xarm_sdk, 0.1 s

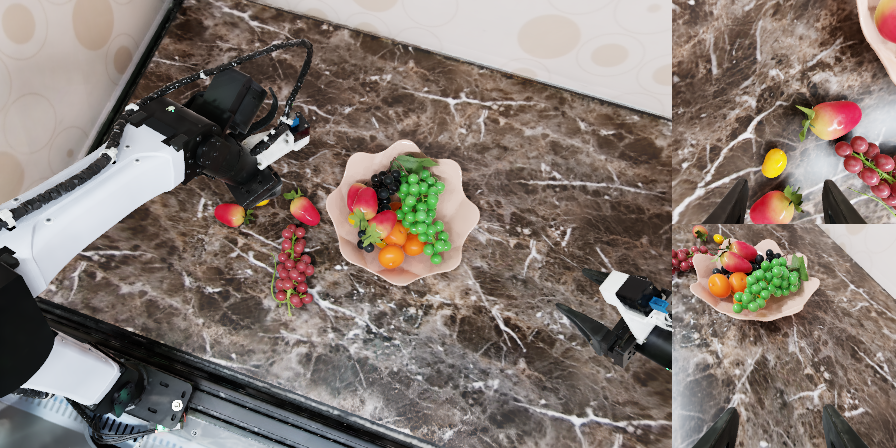R 340 -280 151, 39 75 -53, 92 -37 14, 58. L 371 209 96, 23 -19 -96, -60 -80 1, 48. Camera 156 14 748, 27 9 -96, 33 -94 0
right.set_servo_cartesian([339.8, -280.3, 151.3, 165.4, -56.6, 80.0])
right.set_gripper_position(521)
left.set_servo_cartesian([370.9, 208.5, 95.7, 179.1, -17.2, -36.9])
left.set_gripper_position(439)

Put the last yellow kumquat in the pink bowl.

right.set_servo_cartesian([339.8, -280.3, 151.2, 165.5, -56.7, 80.0])
right.set_gripper_position(519)
left.set_servo_cartesian([357.9, 225.1, 86.3, 179.4, -13.8, -41.0])
left.set_gripper_position(434)
